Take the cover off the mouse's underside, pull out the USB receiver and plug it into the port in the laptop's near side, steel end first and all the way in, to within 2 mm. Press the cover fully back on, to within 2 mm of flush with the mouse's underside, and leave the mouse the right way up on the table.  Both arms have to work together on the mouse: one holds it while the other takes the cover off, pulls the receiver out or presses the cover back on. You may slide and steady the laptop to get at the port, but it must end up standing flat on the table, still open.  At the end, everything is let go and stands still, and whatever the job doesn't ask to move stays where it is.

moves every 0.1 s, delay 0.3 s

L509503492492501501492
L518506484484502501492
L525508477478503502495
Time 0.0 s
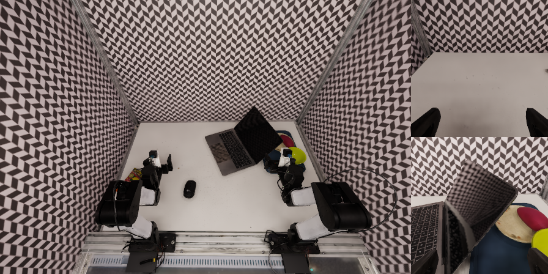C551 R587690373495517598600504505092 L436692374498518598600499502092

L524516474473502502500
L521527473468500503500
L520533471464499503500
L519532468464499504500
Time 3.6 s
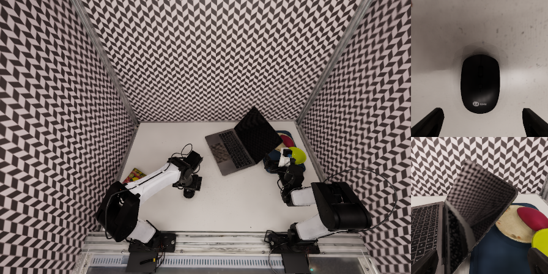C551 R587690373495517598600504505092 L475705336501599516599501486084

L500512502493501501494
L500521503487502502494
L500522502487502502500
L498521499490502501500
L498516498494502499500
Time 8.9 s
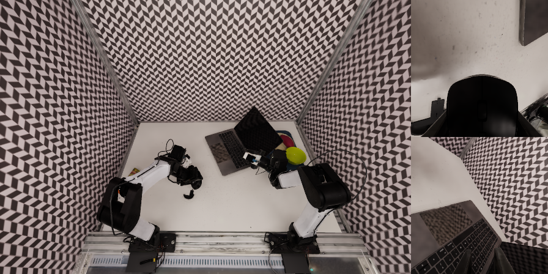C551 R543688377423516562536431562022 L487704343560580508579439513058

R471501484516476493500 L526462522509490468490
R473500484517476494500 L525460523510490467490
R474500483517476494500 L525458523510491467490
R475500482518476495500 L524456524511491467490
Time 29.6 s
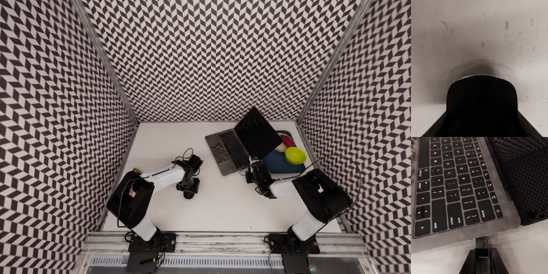C551 R558719365490567574599500514013 L475717337502600509599500483058

R496496501 L498506497
R496497501 L498506497
R496497501 L499506496
R497497501 L498506496
R497497501 L498506497
R498497502 L498506496
R499497502 L499506497
R500498502 L499506497
R500498502 L498506497
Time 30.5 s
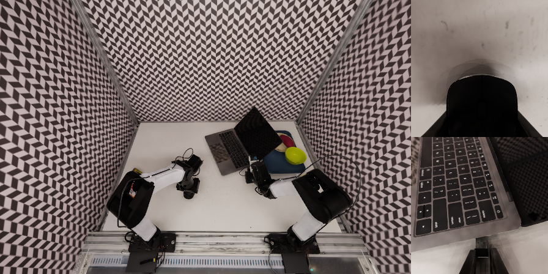C551 R557719365488567574599501515013 L475717337502600509599500483058

R500498502 L498506496
R501498502 L498506496
R501498502 L498506496
R501498502 L498506496
R501498502 L498506496
R501498502 L498506496
R501497503501499500490 L498502496
R500496503500496500490 L498498496500500500490
R501497505500493500490 L498496495
R502498506499491500490 L497494494501500499490
R503499506499490499490 L498494494
R504500506499490498490 L498495494
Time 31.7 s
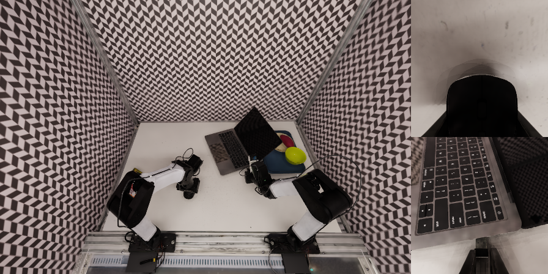C551 R556718365485567573598502518013 L475717337502600509599500483058

R504501505500491498490 L499495496
R504503504500493498490 L500495497
R504504504501495498490 L500494498
R504505504502496499490 L500494498
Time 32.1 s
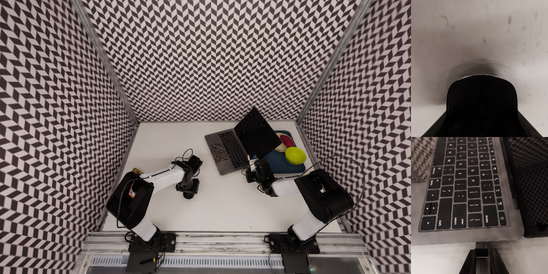C551 R556718366476568570596503529013 L474718336501600509599500483058

R504504505504498500490 L500494498
R505503506506500500490 L500494498
R505502507507501500490 L500494499
R505502508507502500490 L500497499
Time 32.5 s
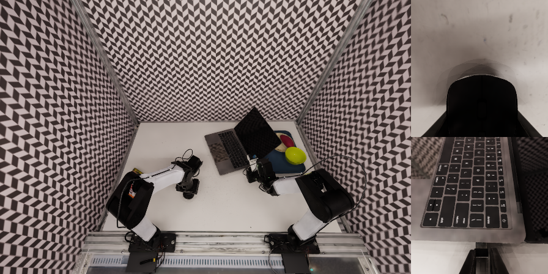C551 R555718366472567568594503535013 L474718335501600509599500483058

R506501507506503500490 L500499498
R507501506505503500490 L500501498
R509501506504503499490 L500501498
R509501506503503499490
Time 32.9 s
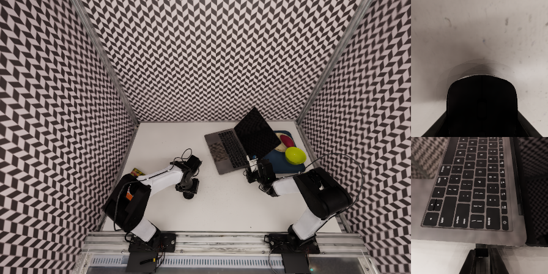C551 R555719367470564570593504537013 L474716336503599511599499483058

R508501505503503499490
R508501505503503499490
R508501504502503499490
R507500504501503498490
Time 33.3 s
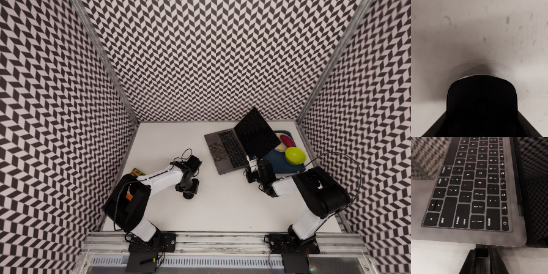C551 R554719367469563571593503537013 L474716335502599511599499483058

R506500502500503498490
R506501501500503498490
R506501501500503498490
R505501501
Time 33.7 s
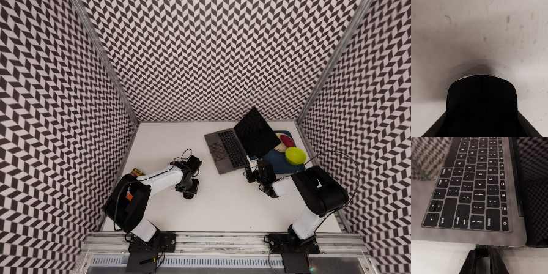C551 R555719368469562572593504537013 L474716335502599510599499483058

R504501501
R502502499
R499502498
R497502497
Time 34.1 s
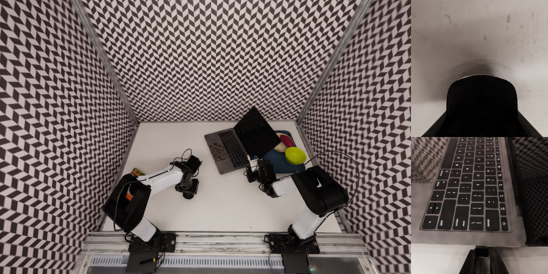C551 R556719369472561574594501534013 L474716335502599510599499483058

R497502497
R498502497
R498502498
R498502498
R498502498
R498502498
R498501498
R499501498
hold
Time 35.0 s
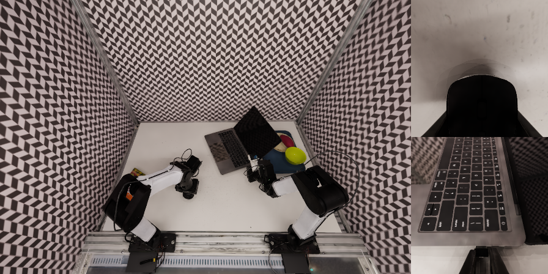C551 R557719369473562574594501534013 L474716335502599510599499483058

hold
L500502500
L500503500499500501490
L500504500
R499501500 L501504500
R499500501 L501504501
R499500502 L501504501
R500500502501500500490 L501504501
L501504501499500501490
R500500502 L501504501
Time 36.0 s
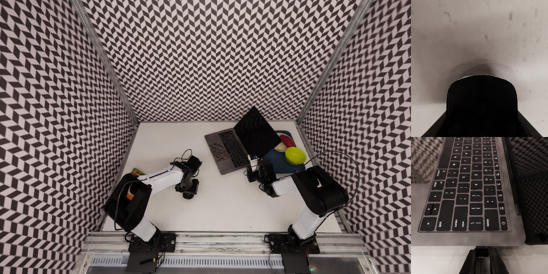C551 R557719369473562574594501534013 L474717335502600509599500484058

R500500502 L501504502
R500500503 L501504502
R499500503502500500490 L501505502
R499500503 L501506502
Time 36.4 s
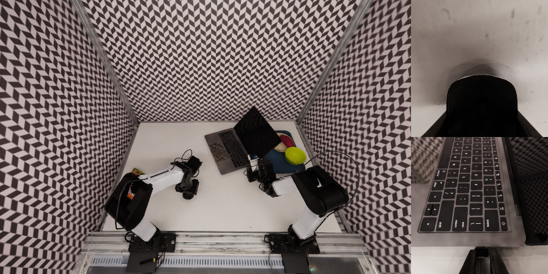C551 R557719369473562573594501534013 L474717335501600509599500484058

R499500503 L501505502
R500500503 L501505502
R500500502 L501505502
R500500502 L501506502
L500505501
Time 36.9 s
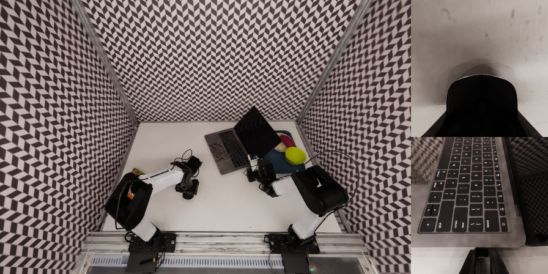C551 R557719369473562574594501534013 L474717335501600509599500484058

L500505500
hold
hold
hold
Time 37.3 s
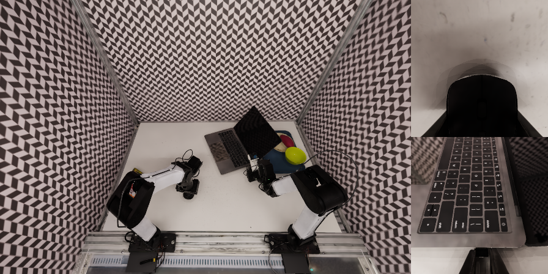C551 R556719369473561574594501534013 L474719335501600508599500484058

R500500500501500500520 L500501500502500500490
R500500500501500500520 L499502500504500499490
R501500499501500500516 L499503500505500499490
R502504495 L499503500505500499490
R504505490496500499500 L499504500504500500490
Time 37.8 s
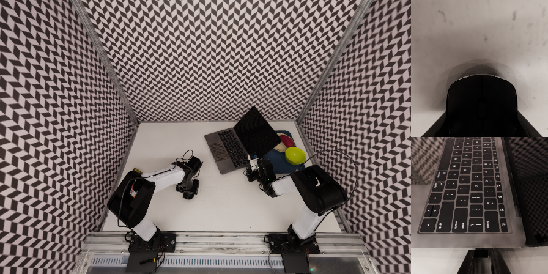C551 R556718370472559576594501534032 L474719335501600509599500484058

R505503486496500499500 L499505499
R508496478496500499500 L499505499499500501490
R509489474497500499500 L499504499496500501490
R509485475 L499504499495500502490
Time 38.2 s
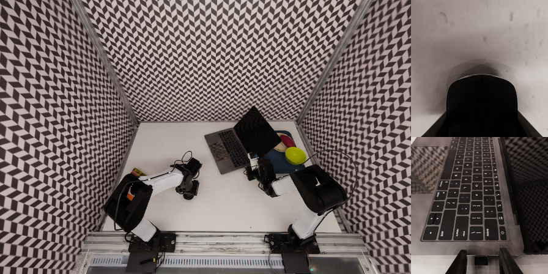C551 R556717371472558577594501534032 L474719335502599513599500483058

R507493481497500499500 L499504500495500501490
R507500481495500498500 L500503499495500501490
R507504480493500498500 L500502499495500500490
R507501480494500498500 L500502500496500500490
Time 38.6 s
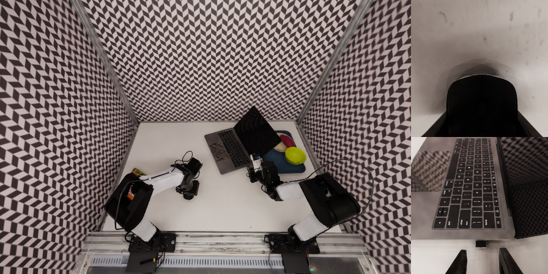C551 R558711366471555578594501534032 L474719335501599512599501483058

R507500482495500499500 L499502500496500500490
R506502483495500499500 L500501500496500500490
R506504482495500498500 L500501500496500500490
R506503483495500498500 L500500500497501500490
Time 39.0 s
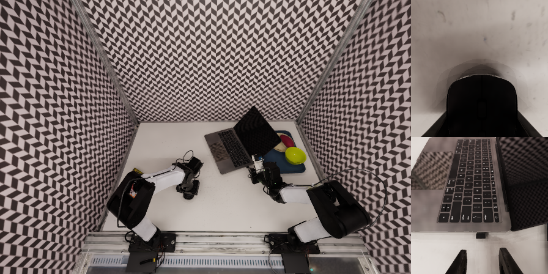C551 R559709363471556577594501534032 L474720335500600509599501484058

R506502484496500499500
R505504487496500499500
R504507488495500499500
R504508489495500498500
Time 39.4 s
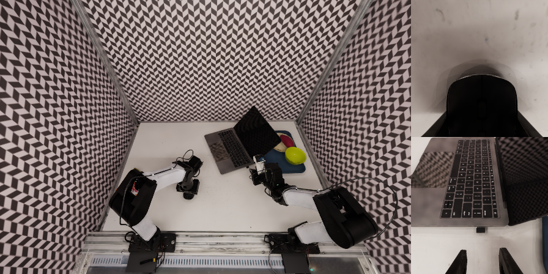C551 R560707361472557577594501534032 L474720335501600506599500484058

R503507490496500499500
R503505491497500499500
R503505492497500499500
R503504493
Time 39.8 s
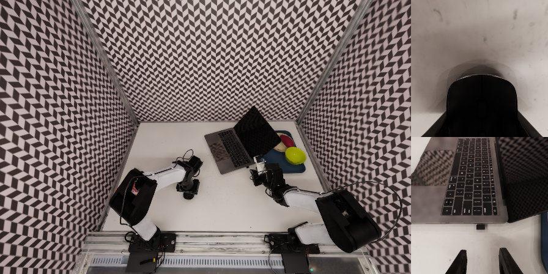C551 R560708360472558576594501534032 L474720335501600506599500483058

R502503496
R501503497
R500502499
hold
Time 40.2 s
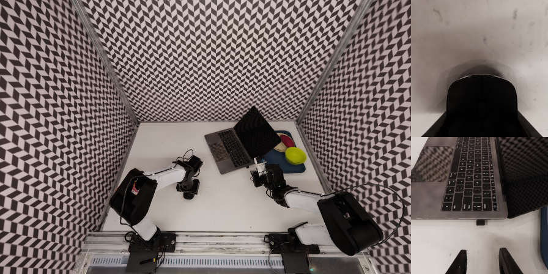C551 R561708358472560575594501534032 L474720335501600505599500483058

hold
hold
L500499500499500500527
L500498500499500500527
L501496501500500500524
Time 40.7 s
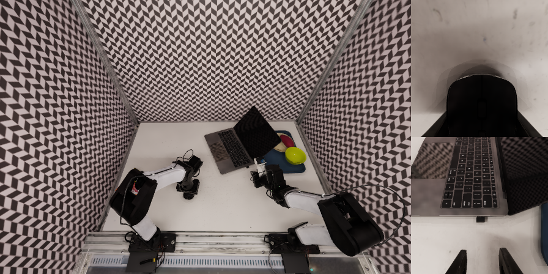C551 R561709358472561575594501534032 L474720335501600505599500483058

L502494502
L502489502
L502483502
L502470502
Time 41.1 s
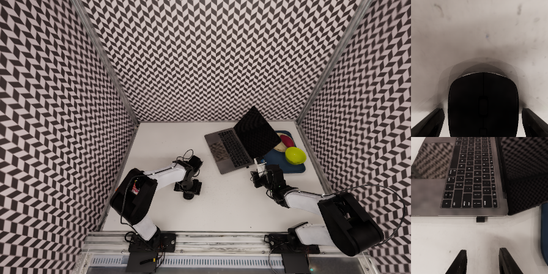C551 R561709358472561575594501534032 L474720335500600504599501483083

L502458501
L501451500
L500450498
L498467494
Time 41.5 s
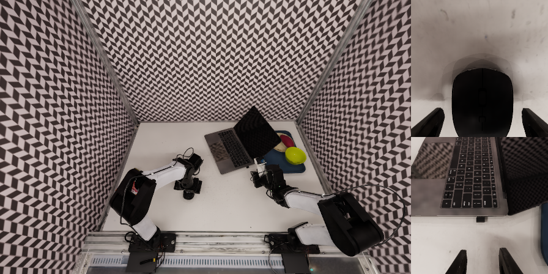C551 R561709358472561575594501534032 L474715335499600503599501483083

L496483492
L496494492
L498496495
L500496498
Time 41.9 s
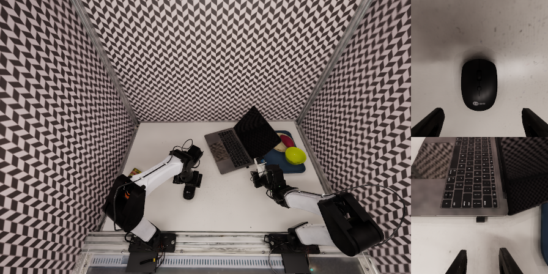C551 R561709358472560575594501534032 L475702337500600505599500484083

L501496499
L501496500
L501497500
hold
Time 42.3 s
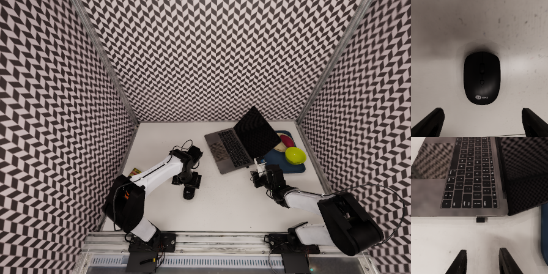C551 R561709358472560575594501534032 L474702336499600503599501484083

hold
hold
hold
hold
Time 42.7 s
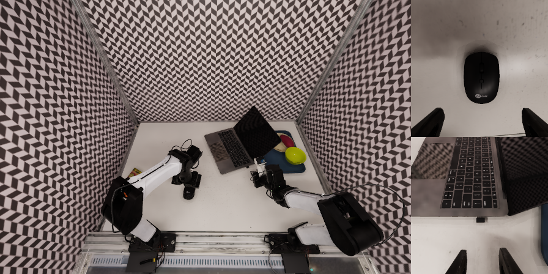C551 R561709358472560575594501534032 L474701336500600505599501484083

hold
hold
hold
hold
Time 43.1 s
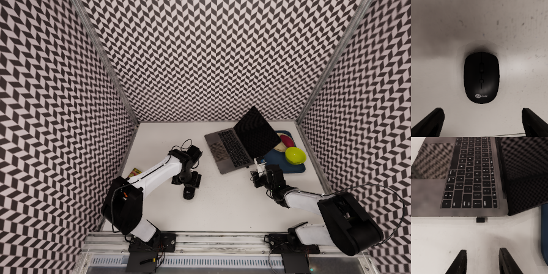C551 R561709358472560575594501534032 L474701336500600505599501484083

hold
hold
hold
hold
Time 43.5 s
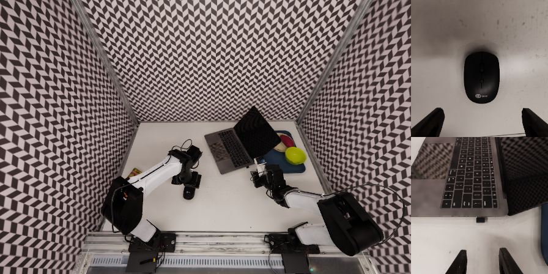C551 R561709358472560575594501534032 L474701336500600505599501484083

hold
hold
hold
hold
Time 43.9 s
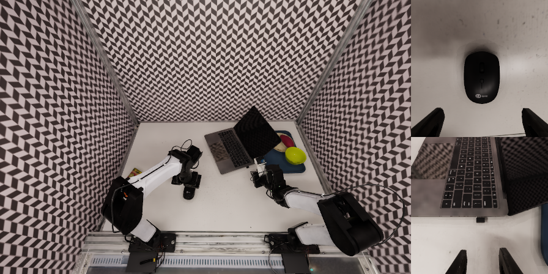C551 R561709358472560575594501534032 L474701335500600504599501484083

done
